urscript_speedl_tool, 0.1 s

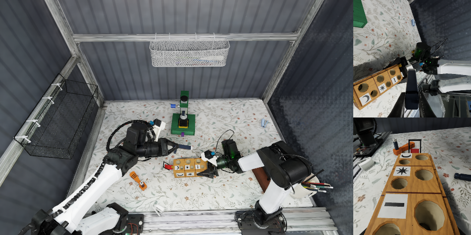R 103 827 353, -94 33 -6, -3 9 100, 70. L -13 628 358, 84 44 33, 53 -79 -31, 17. Camera 880, -1 77 63, 100 1 0

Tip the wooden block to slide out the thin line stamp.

speedl(in_tool([-0.029, 0.006, 0.013, 0.00, 0.00, 0.00]), a=5) # right
rq_move(175) # right
speedl(in_tool([0.000, 0.000, 0.000, 0.00, 0.00, 0.00]), a=5) # left
rq_move(255) # left
